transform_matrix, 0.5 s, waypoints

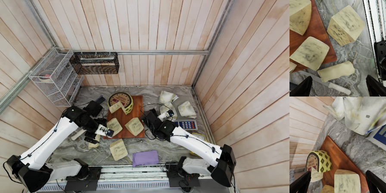R 273 -136 214, 78 -2 -62, -55 -50 -67, 89. L 174 183 196, 2 -18 -98, -94 32 -8, 94. Camera -114 -66 890, 63 -2 -77, -2 -100 0
right matrix: 0.299 -0.548 0.782 0.273 -0.867 -0.498 -0.018 -0.136 0.399 -0.672 -0.623 0.214; gripper: 0.089
left matrix: -0.329 -0.944 0.025 0.174 -0.930 0.320 -0.184 0.183 0.165 -0.084 -0.983 0.196; gripper: 0.094

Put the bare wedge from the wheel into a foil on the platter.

right matrix: 0.807 -0.082 0.586 0.288 -0.302 -0.908 0.289 0.001 0.508 -0.410 -0.757 0.212; gripper: 0.094
left matrix: 0.304 -0.932 0.197 0.202 -0.889 -0.352 -0.293 0.245 0.342 -0.086 -0.936 0.206; gripper: 0.095
